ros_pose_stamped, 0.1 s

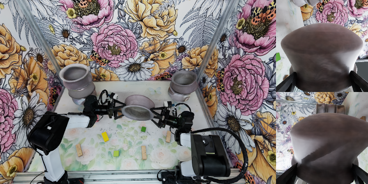R 288 -174 202, 43 90 2, 8 -2 -100, 93. L 333 -16 195, -4 -100 -1, -8 -1 100, 93. Camera -121 -67 862, 66 -4 -75, -6 -100 0
right_pose: {position: {x: 0.2883, y: -0.1736, z: 0.2021}, orientation: {x: -0.690, y: 0.125, z: -0.185, w: 0.688}}
right_gripper: {position: 0.0934}
left_pose: {position: {x: 0.3330, y: -0.0158, z: 0.1949}, orientation: {x: 0.710, y: -0.043, z: 0.015, w: 0.703}}
left_gripper: {position: 0.0934}

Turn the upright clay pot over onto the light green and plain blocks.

right_pose: {position: {x: 0.2773, y: -0.1550, z: 0.2297}, orientation: {x: -0.684, y: -0.046, z: -0.271, w: 0.676}}
left_pose: {position: {x: 0.3080, y: -0.0108, z: 0.2336}, orientation: {x: 0.671, y: -0.170, z: 0.106, w: 0.714}}
